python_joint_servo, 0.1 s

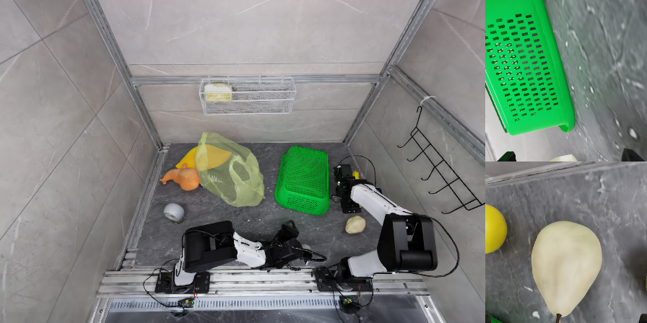R joints -2 85 51 -38 34 88, 302 -407 101, 25 -56 -79, -95 0 -30, 90. L joints -80 111 51 21 -45 70, 187 -115 64, 78 -43 -46, -32 36 -88, 67. Camera -123 76 883, 64 0 -77, -1 -100 0
right.servo_j([-0.029, 1.482, 0.896, -0.665, 0.593, 1.541])
right.gripper.move(0.090)
left.servo_j([-1.404, 1.944, 0.894, 0.363, -0.787, 1.215])
left.gripper.move(0.067)

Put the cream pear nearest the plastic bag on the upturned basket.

left.servo_j([-1.424, 1.878, 0.889, 0.455, -0.776, 1.207])
left.gripper.move(0.068)
